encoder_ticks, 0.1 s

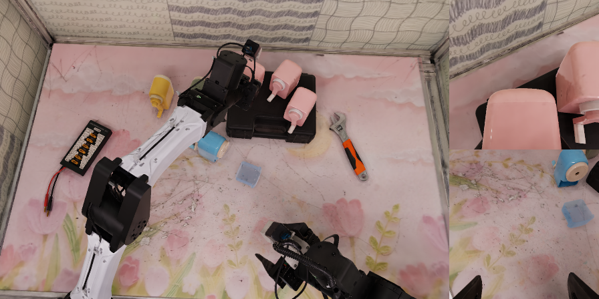R joints 56 48 29 -21 1 0, 163 -74 148, 45 62 -64, 81 -58 1, 75. L joints -31 134 113 -17 -2 1, 559 -13 132, 69 -38 -62, -49 -87 -1, 54. Camera 77 22 911, 35 1 -94, 5 -100 0
2681,2589,2384,1813,2061,2045,75,1699,3572,3335,1850,2030,2057,54

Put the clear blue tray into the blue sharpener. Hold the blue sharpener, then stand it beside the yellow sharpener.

2681,2589,2384,1813,2061,2045,75,1700,3570,3333,1852,2034,2057,13
